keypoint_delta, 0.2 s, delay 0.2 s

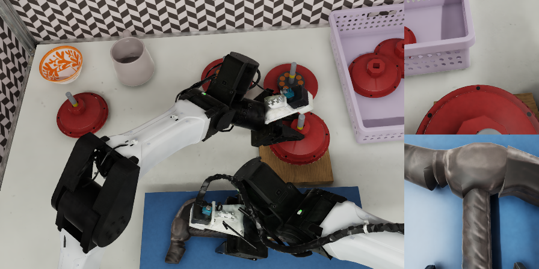R -34 758 190, -63 78 3, 7 1 100, 54. L 121 738 396, 85 52 -2, -4 4 -100, 38. Camera 847, -8 88 47, 100 10 0

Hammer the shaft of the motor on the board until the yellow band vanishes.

R493501502498500499501499508 L496524497497507532493512456
